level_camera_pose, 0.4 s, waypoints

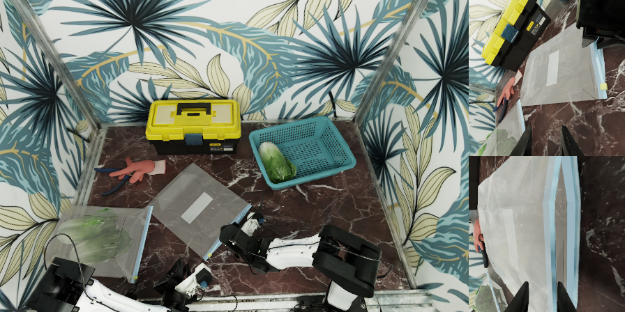R -23 950 335, -42 68 61, 51 73 -46, 27. L -141 849 199, 8 40 91, 61 70 -36, 27. Camera 996, 0 83 56, 100 -1 0
R494738334458568561551573454027 L465712300508540591561570464027

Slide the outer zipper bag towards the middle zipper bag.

R495737334458567561550573455028 L465712300507540591561570464028
